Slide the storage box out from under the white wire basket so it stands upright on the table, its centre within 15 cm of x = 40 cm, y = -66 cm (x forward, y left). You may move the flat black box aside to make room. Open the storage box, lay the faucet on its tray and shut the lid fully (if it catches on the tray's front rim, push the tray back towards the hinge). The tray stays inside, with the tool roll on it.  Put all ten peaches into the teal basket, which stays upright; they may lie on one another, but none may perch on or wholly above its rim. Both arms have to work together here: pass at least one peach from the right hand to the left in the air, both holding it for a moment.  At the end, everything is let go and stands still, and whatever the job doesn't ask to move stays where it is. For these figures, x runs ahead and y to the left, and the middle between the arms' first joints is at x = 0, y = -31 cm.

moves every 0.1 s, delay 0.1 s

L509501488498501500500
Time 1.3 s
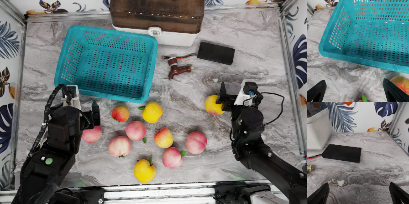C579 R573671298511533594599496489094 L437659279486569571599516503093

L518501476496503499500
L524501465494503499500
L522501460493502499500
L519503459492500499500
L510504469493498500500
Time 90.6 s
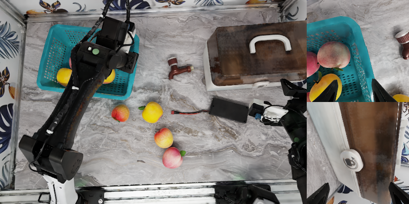C579 R594649287495553584512416554093 L475664319513593535593501463056

R492513488488493494500 L501498491496485502500
R492513488488493494500 L501498491495486502500
R492512488488493494500 L501498493496486502500
R492512489488495496500 L499499494496489503500
R492512488489496499500 L496500492497492504500
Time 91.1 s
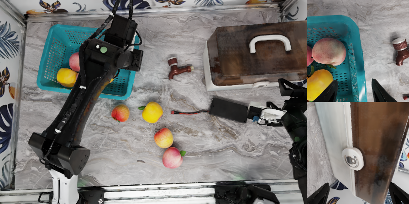C579 R593649286497556583498417556093 L479663318510594533597498477056

R492513488489498501500 L494500494498494504500
R492513488489498503500 L493499495499496504500
R492512489490499503500 L494499496499497504500
R492512489490499504500 L494499495499497504500
R493512489491499504500 L495499496499498503500
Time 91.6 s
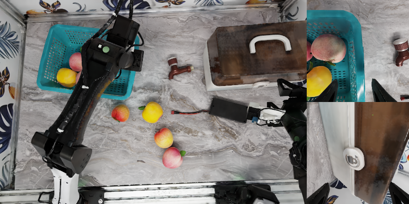C579 R593649286497557582494418557093 L478664317508595532598498482056

R494514489491499504500 L497498498
R495513490492499503500 L499497500
R496511492494499503500 L500497501
R497508494496499502500 L501497501
R498505497
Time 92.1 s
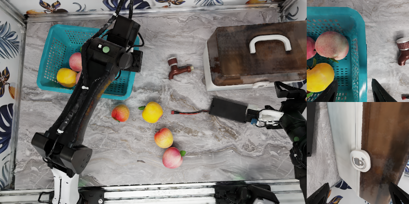C579 R592651284496562578495422562093 L477663317505595531599500483056

R498502499
hold
hold
hold
hold
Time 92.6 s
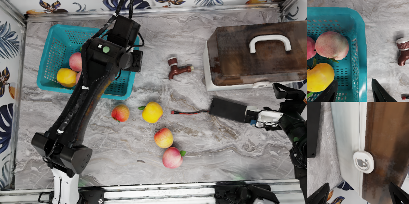C579 R591652283494564577496423563093 L477663317505595531599500483056

hold
hold
R498502508 L506514499502501500500
R495504516 L512526498504501500500
R493503523501500501500 L517532497504501499500
R495498526503502500500 L520518502508501497500
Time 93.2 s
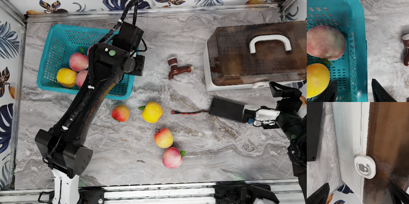C579 R589655285492565575495424565093 L479673314503596527598502482056

R501488523504504500500 L527494509512500494500
R503482519505504499500 L529485508512500494500
R504476517504504499500 L534479504511501494500
R504471518505503498500 L540480500510503493500
R504462522506503498500 L542481497510503493500
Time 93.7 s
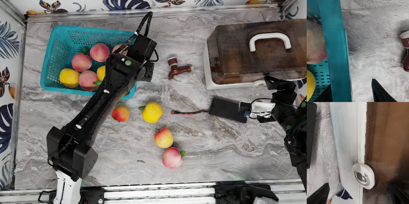C579 R587654290491567574496426567093 L487679313503595532598504480056

R504457526507502498500 L543482497509503492500
R503455532508502499500 L539483499508502493500
R502457535510502499500 L536485500507502493500
R502468530508503500500 L530486503507501494500
R502476532511503500495 L520491504505501495500
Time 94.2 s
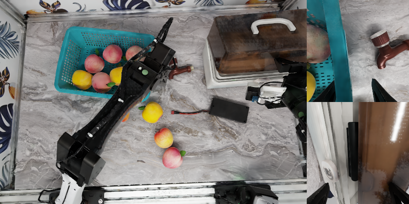C579 R587639300491561579495421561093 L500676310508592538597501476056

R502478537515503500495 L513495505504500496500
R502480537516503500500 L509496506503500496500
R502482540517503501484 L508496506503500496500
R502484542517503502484 L508496506503500496500
R501486545517503502491 L508496506503501496500
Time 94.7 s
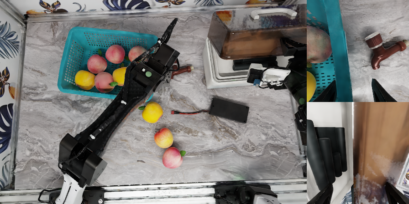C579 R586629313491544590495410543078 L502675310509592539597500476056

R501491546514504502481 L502486501503500498500
R501494546512504503481 L496477495
R501499545510503503490 L490469490
R502508533505503503500 L489468489501499500500
R502510533503503503489 L479465480502500501500
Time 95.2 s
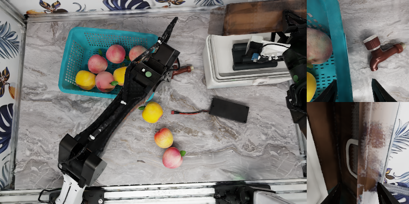C579 R585619331489521597496402520055 L503673311511591541597499476056

R502511536501504503489 L470467472503501501500
R502511543501504503494 L463470466503502502500
R502516534499504503500 L472471478505502500500
R502519533497504502500 L473476482508503499500
R502521535495504502500 L469486479508504499500
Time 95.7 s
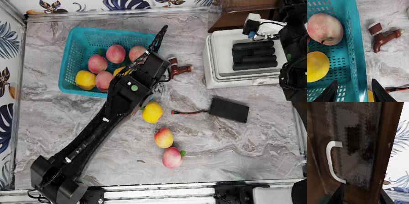C579 R584616345489512599498401511045 L496666300512590542597499475056

R502521543494504502500 L462493470507505499500
R503521533494504502500 L471488479508504498500
R503524531493504502500 L472486482509504497500
R503526532493504502500 L471489481509505497500
R502529539492503502500 L465494473508505498500
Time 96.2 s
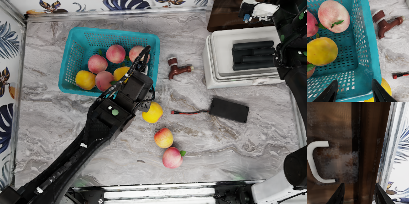C579 R583619359489513599498401513045 L486666289515587547595500470056

R502526531493503502500 L472491479507505498500
R501517519494503502527 L474491481508505497533
R502508509494504502527 L472497478508506498533
R502496507497504502515 L466503471508506498518
R502491505499503501500 L472499477507505499500
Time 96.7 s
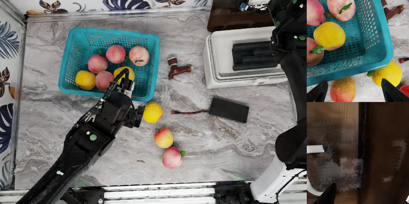C579 R583623369489517598498402517071 L475667278520584551594499465088

R502489490500503501500 L475499480508505498500
R502491476498503501500 L475503480508506497500
R502488464498503501500 L469512472508506498500
R503473467502503501500 L475508478507505499500
R494466465501502500470 L485510489507506499500
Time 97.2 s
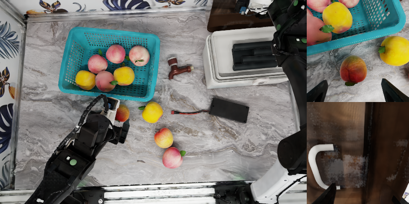C579 R582623364490522597498403522072 L464671267523579556592500461088

R486474464498502499470 L491515498507505498500
R479489460492502499484 L490524498506505499500
R482495471493501499500 L492517498504504499500
R479501475491501498500 L496506501504503499500
R477508476488502497500 L499498503504502499500
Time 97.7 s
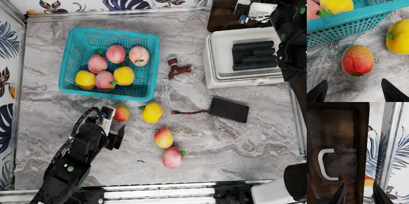C579 R575615352487525596497403525043 L461678264527577558591500458088

R471514472485502497500 L498499500503502500500
R476509475488502497500 L496501498
R477508474488502497500 L495503497
R479508473487502496500 L496502497
R474510470485502496500 L497500498
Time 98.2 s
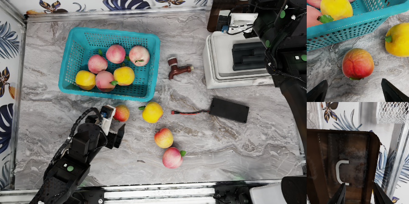C579 R563619344485540590493408540043 L461678265528575560590501456088

R478503475489502497500 L499498499
R477498474490502497500 L499498500
R479495474490503497500
R475495471488503497500
R479494475491503498500
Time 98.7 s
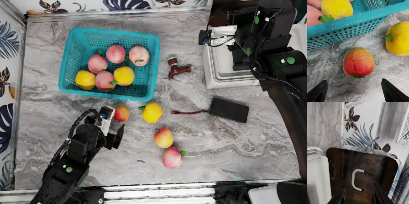C579 R551625336485557581487418555043 L460678265528575560590502456088

R480501475489503498500
R481509474486504497500
R476511473484503496500
R480512479487503497500
R483527480484503496500
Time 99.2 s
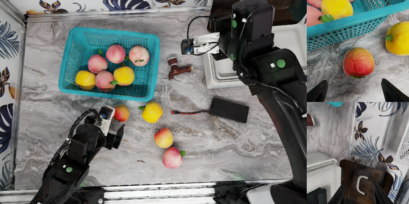C579 R539623327484566573483425564043 L460678265528575560590502456088

R486538480481503495500
R483538480481502494500
R482542480480501494500
R485544480480500494500
R490545482480501495500
